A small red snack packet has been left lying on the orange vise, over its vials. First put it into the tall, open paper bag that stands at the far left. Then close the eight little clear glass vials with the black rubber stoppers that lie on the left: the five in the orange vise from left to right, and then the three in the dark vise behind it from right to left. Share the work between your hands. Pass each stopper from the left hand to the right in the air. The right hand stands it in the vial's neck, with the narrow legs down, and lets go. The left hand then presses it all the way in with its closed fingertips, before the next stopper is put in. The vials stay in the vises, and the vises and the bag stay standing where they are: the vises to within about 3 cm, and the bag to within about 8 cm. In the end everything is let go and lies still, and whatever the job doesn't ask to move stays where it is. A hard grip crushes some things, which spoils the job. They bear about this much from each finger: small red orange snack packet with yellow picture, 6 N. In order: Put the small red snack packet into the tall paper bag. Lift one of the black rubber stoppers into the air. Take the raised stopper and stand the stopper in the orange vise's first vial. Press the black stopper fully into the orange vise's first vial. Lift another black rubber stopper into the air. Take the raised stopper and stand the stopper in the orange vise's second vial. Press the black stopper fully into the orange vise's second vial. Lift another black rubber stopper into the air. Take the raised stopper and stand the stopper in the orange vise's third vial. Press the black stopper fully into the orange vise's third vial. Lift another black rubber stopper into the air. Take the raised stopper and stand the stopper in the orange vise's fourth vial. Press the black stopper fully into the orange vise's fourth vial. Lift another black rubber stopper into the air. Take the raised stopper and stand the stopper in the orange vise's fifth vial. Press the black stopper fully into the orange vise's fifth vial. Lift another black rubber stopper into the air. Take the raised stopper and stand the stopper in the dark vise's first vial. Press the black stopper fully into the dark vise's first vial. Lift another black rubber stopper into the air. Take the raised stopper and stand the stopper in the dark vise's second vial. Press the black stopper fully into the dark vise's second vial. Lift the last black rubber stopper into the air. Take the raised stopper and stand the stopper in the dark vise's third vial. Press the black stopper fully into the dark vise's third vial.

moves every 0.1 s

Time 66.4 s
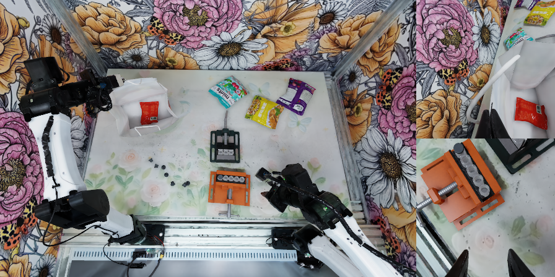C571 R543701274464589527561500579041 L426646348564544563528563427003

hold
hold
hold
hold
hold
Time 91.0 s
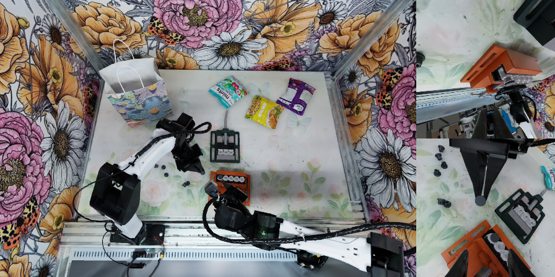C571 R500698277462562568568469567041 L489708291553576462581470551009

R484496521512506506500 L521482493496496489500
R488497518510505505500 L518482492497496490500
R491498516509504504500 L515483492498497491500
R494499514508504503500 L513483492498497492500
R497501513506504501500 L511486494499498493500
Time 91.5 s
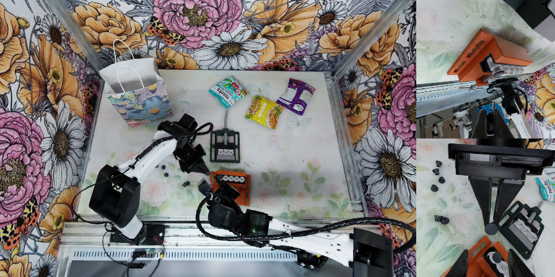C571 R495698280460555573570467563041 L493705289559571461577466554009

R499503514505505500500 L508489495499498495500
R500504515504505499500 L507490495499499496500
R500502513503505499500 L506490495500499496500
R500499511503504500500 L506490495500500496500
R499495509503504502500 L506491496500500496500
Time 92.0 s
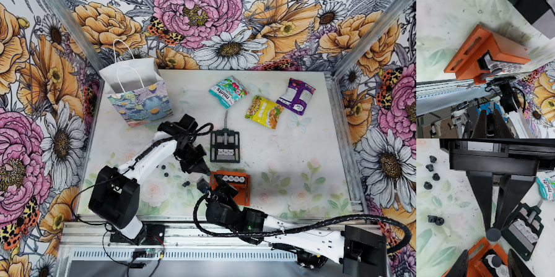C571 R495701282463556574570464562041 L494704289560570461576465555009

R499493508503504502500 L505492497500500496500
R499493508503504502500 L503495498
R499493508503504502500 L501498499
R499494507503503502500
R500496505502502502500
